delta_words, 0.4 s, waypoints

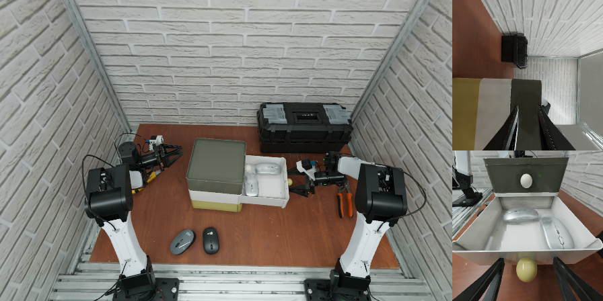R 258 769 484, -94 33 10, 10 -1 100, 71. L -180 696 571, 91 1 42, -1 -100 3, 30. Camera 880, 1 77 64, 100 -1 0

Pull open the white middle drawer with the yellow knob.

R right 8 up 20 near 13 tipnear 5 tipright 6 open 5 L tipaway 0 close 1
